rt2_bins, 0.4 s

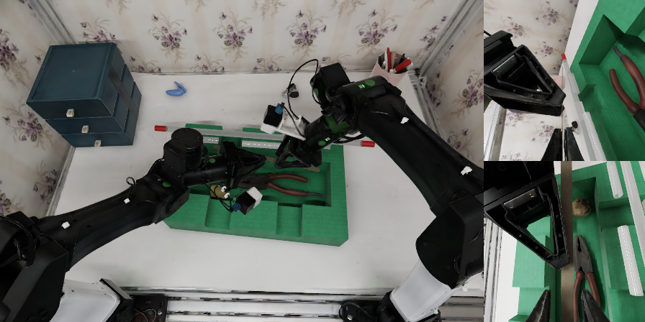R 314 -61 179, -11 67 -74, 96 -11 -24, 29. L 309 -15 178, 32 -90 -28, -24 21 -95, 1. Camera 5 -5 748, 47 5 -88, 2 -100 -4

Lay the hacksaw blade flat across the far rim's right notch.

0 128 128 128 129 128 127 235 128 128 128 128 128 128 255
